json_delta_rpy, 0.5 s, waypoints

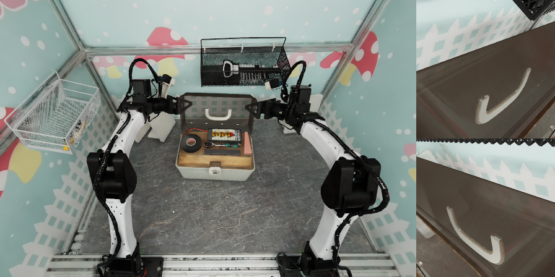R 546 -155 278, 61 73 -31, 62 -69 -37, 90. L 574 149 275, 51 -79 -33, -69 -61 39, 92. Camera -55 44 795, 63 0 -77, -1 -100 0

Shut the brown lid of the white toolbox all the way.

{"left": {"position": {"x": -2.4, "y": -0.4, "z": -1.8}, "rotation": {"roll": 0.2, "pitch": 0.8, "yaw": -0.2}}}
